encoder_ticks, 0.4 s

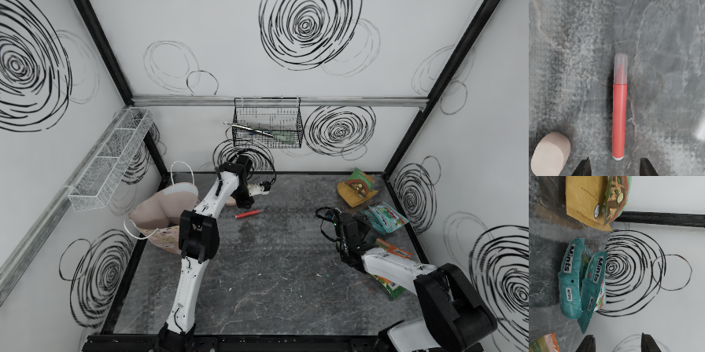R joints 21 88 39 14 56 -60, 379 -304 152, 73 -61 -32, 25 -20 95, 31. L joints -19 141 135 -73 5 54, 494 135 95, 15 -15 -98, -94 -33 -10, 34. Camera -75 64 892, 67 0 -74, 0 -100 1
2291,3047,2489,2202,2687,1371,31,1837,3657,3586,1221,2106,2659,34

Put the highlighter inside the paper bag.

2291,3047,2489,2202,2687,1371,31,1833,3669,3494,1323,2102,2665,34
